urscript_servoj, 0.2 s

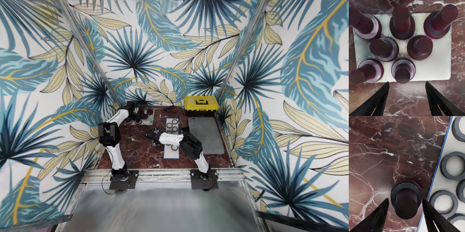R joints 61 119 86 -41 17 44, 259 67 39, 37 9 -93, 25 -97 0, 65. L joints -1 117 96 -46 1 -1, 483 294 89, 37 -2 -93, -3 -100 1, 70. Camera -110 -56 888, 62 -2 -79, -2 -100 2
servoj([1.0638, 2.0739, 1.4979, -0.7076, 0.3005, 0.7642]) # right
rq_move(78) # right
servoj([-0.0124, 2.0461, 1.6714, -0.8015, 0.0160, -0.0119]) # left
rq_move(65) # left

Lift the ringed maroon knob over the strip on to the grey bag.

servoj([1.0638, 2.0739, 1.4979, -0.7076, 0.3005, 0.7629]) # right
rq_move(81) # right
servoj([0.0023, 2.0711, 1.7017, -0.8034, 0.0110, -0.0042]) # left
rq_move(61) # left
